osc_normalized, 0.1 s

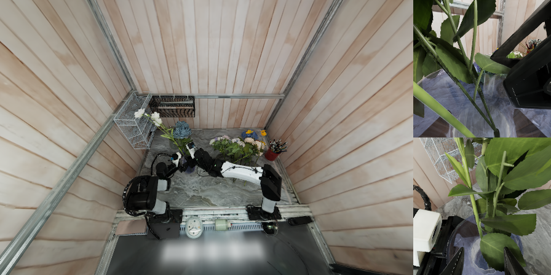R 303 165 230, 64 66 -40, 67 -73 -13, 43. L 318 183 168, 66 -75 -1, -75 -66 1, 70. Camera -110 63 897, 64 -2 -77, -3 -100 1

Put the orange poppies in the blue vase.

[-0.048, -0.157, -0.008, -0.022, 0.046, -0.057, 0.05, 0.002, 0.006, -0.001, 0.000, 0.000, 0.000, 0.38]
